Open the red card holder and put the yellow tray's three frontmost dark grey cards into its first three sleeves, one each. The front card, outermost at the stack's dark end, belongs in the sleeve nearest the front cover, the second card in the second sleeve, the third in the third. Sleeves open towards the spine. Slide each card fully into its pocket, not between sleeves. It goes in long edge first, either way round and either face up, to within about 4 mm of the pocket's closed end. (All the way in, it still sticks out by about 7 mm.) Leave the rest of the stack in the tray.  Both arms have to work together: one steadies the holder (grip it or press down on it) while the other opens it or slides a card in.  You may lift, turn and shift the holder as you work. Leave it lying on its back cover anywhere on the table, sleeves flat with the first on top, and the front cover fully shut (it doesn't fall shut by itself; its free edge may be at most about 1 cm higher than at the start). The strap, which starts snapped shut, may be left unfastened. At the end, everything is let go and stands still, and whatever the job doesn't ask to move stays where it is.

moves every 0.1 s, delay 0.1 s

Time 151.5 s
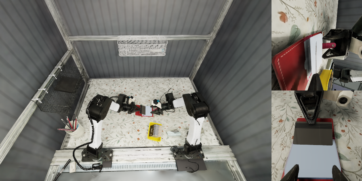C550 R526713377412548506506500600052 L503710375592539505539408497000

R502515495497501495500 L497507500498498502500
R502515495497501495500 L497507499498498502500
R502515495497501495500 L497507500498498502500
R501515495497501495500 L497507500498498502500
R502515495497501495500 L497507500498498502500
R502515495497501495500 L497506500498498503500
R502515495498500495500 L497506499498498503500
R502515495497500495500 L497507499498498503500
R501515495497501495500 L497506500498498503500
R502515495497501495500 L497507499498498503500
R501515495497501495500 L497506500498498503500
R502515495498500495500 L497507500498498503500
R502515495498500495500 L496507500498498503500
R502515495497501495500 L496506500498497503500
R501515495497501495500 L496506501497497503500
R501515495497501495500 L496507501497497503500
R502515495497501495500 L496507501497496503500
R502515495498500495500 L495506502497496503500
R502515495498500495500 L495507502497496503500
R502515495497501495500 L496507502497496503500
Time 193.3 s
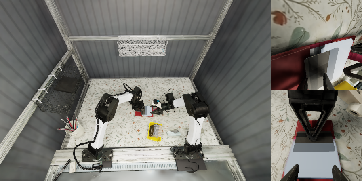C550 R525713377412547506506500600052 L509715375548587494587452498025

R502515495498500495500 L511494501502501495500
R502515495498501495500 L511494501502501495500
R502515495498501495500 L511494501501501496500
R502515495498500495500 L511494501501501496500
R502515495498501495500 L510494501501501496500
R502515495498501495500 L510494502501501496500
R502515495498501495500 L510494502502501496500
R502515495498501495500 L509494502502501496500
R502515495498501495500 L509494502501501496500
R502515495497501495500 L509494502501501496500
R502515495497501495500 L509494502501501496500
R502515495498500495500 L509494502501501496500
R502515495498500495500 L509494502501501496500
R502514495498501495500 L508494502501501496500
R502515495498501495500 L508495502501501496500
R502515495498500495500 L507495502501501496500
R502515495497500495500 L507495502501501496500
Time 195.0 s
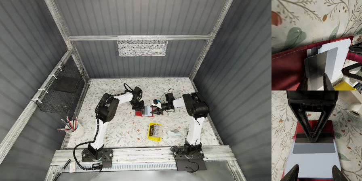C550 R526713377412547506506500600052 L510715375549587494587451497025

R502515495498501495500 L507495501501501496500
R501514495498501495500 L509495501501501496500
R502515495498500495500 L510495502501501497500
R502515495498501495500 L512494502501501497500
R502515495497501495500 L514493503501501497500
R502515495498501495500 L514493502501501497500
R501515495498500495500 L513493502501501497500
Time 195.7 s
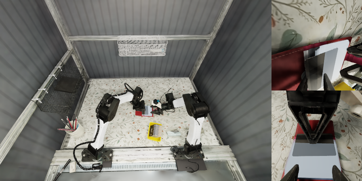C550 R526713377412547506506500600052 L511715376549587494587451498025

R501515494497500495500 L514493502502501496500
R501515494498500495500 L515493502502501496500
R501515494497500495500 L516492502502501496500
R501515495497500495500 L517492502503501496500
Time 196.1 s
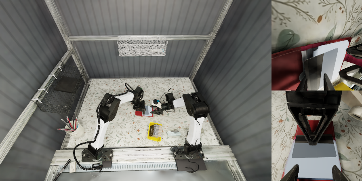C550 R526713377412547506506500600052 L512715376549587493587451499026

R502515495497501495500 L516492502503501496500
R501515494497500495500 L515492503503502496500
R501515494497500495500 L514492503503502496500
R501515494497500495500 L514492503503502495500
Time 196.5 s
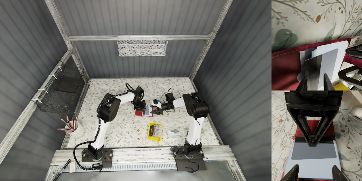C550 R526713377412547506506500600052 L513715375548588493588452499026

R501515494497501495500 L513492503503502495500
R502515494497501495500 L513492503503502495500
R501515495497501495500 L513492503503502495500
R501515494498500495500 L513492503503502495500
R501515494498500495500 L513492503503502495500
R501516494497501495500 L513492503504503491500
R500518494497501495500 L513491504504505487500
R500519493497500495500 L513491504504506483495
R499521493498500495500 L512491504505507480495
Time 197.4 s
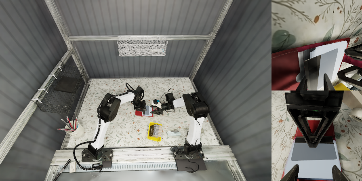C550 R526713377412547506506499600052 L513715376551586492586449499024

R499521493498500495500 L513491504505507482500
R500520493497501495500 L515490504506506486500
R500520492497501494500 L516490503506505489500
R500521492497501494500 L515490502505504490500
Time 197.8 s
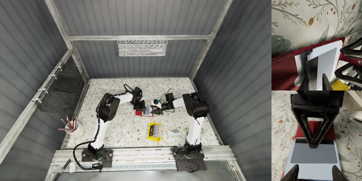C550 R525713377411546506506499600052 L514715376558581492581442496022

R500521492497501493500 L516490502505504489500
R500521492497501493500 L517489502504505489500
R500521492496501493500 L517489502504505489500
R500520492496500494500 L516489501504504490500
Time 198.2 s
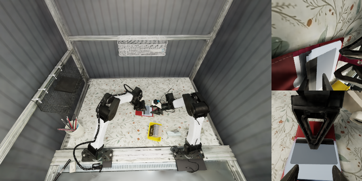C550 R525713377411546506506499600052 L514715376559581492581441496022

R500520492496500494500 L516489501504504490500
R500520492496500494500 L516489501504504490500
R500521492496501493500 L516489501504504490500
R501521492496501493500 L516489501504504490500
R501521492496501493500 L516489501504504490500
R500521492496501493500 L515489501504504490500
R500521492496501493500 L517488501504505490500
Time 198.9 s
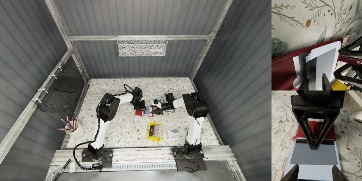C550 R525713377411546506506499600052 L514715376559580492580441496022

R500521492496501493500 L518488501504506490500
R500520492496500494500 L519487502503506490500
R500520492496500494500 L520486502503507489500
R500520492496500493500 L521485502503507489500
